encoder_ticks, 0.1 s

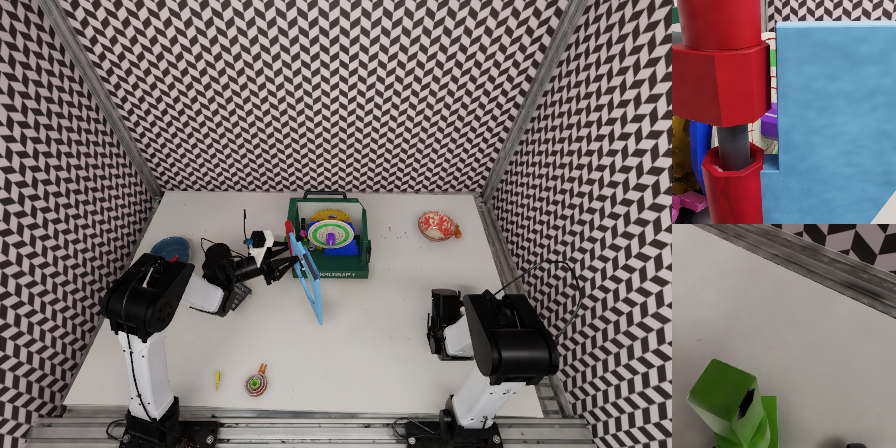R joints 0 97 16 34 47 38, 279 -426 13, 46 -73 -51, -84 -54 1, 45. L joints -15 118 44 75 50 -1, 401 62 137, 41 -91 1, -91 -41 1, 42. Camera -109 -52 870, 64 0 -77, 0 -100 0
2049,3156,2231,2440,2579,2482,45,1877,3386,2548,2900,2622,2040,42

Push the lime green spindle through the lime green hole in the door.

2043,3168,2246,2466,2551,2462,47,1877,3386,2548,2900,2622,2040,0
